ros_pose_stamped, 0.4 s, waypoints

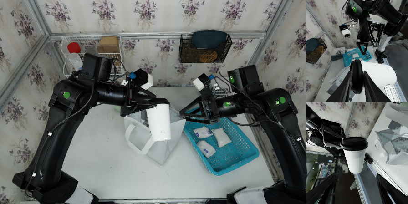R 181 -75 441, 1 93 -38, 41 -35 -84, 88. L 215 36 472, 11 -92 -39, -98 -4 -19, 25. Camera -145 35 886, 65 -1 -76, -1 -100 0
right_pose: {position: {x: 0.1812, y: -0.0745, z: 0.4407}, orientation: {x: -0.812, y: -0.172, z: -0.123, w: 0.545}}
right_gripper: {position: 0.0881}
left_pose: {position: {x: 0.2153, y: 0.0355, z: 0.4721}, orientation: {x: 0.562, y: -0.615, z: 0.450, w: 0.322}}
left_gripper: {position: 0.0245}

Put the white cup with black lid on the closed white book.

right_pose: {position: {x: 0.1810, y: -0.0745, z: 0.4408}, orientation: {x: -0.811, y: -0.173, z: -0.123, w: 0.545}}
right_gripper: {position: 0.0884}
left_pose: {position: {x: 0.2214, y: 0.0300, z: 0.4685}, orientation: {x: 0.560, y: -0.619, z: 0.446, w: 0.322}}
left_gripper: {position: 0.0229}
